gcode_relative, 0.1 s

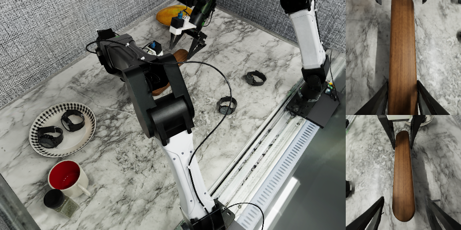R 424 -106 100, 0 71 -71, 100 -3 -3, 78. L 422 58 77, 0 -56 -83, -100 0 0, 51. Camera -6 421 693, 37 -42 -83, -75 -66 0

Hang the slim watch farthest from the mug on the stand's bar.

T1 G91 G1 X-7.6 Y-5.6 Z4.2 A-0.5 B1.5 C-6.7 S70.4
T2 G91 G1 X0.0 Y0.0 Z0.0 A0.0 B0.0 C0.0 S39.5
